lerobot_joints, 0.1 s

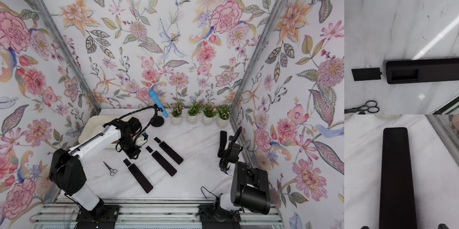R joints -19 83 22 26 0 0, 337 -418 60, 77 -26 -59, -32 -95 0, 59. L joints -28 97 82 -76 4 18, 259 156 141, -6 -4 -100, -71 -70 7, 60. Camera -112 -68 870, 68 0 -73, 0 -100 0
{"right_j1.pos": -19.2, "right_j2.pos": 83.4, "right_j3.pos": 22.0, "right_j4.pos": 25.7, "right_j5.pos": -0.1, "right_j6.pos": 0.0, "right_grip.pos": 63, "left_j1.pos": -27.9, "left_j2.pos": 97.2, "left_j3.pos": 81.6, "left_j4.pos": -75.8, "left_j5.pos": 3.9, "left_j6.pos": 18.1, "left_grip.pos": 63}

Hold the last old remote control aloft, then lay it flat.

{"right_j1.pos": -19.4, "right_j2.pos": 83.0, "right_j3.pos": 23.1, "right_j4.pos": 24.7, "right_j5.pos": -2.6, "right_j6.pos": -1.3, "right_grip.pos": 64, "left_j1.pos": -27.9, "left_j2.pos": 97.2, "left_j3.pos": 81.6, "left_j4.pos": -75.8, "left_j5.pos": 3.9, "left_j6.pos": 18.1, "left_grip.pos": 64}
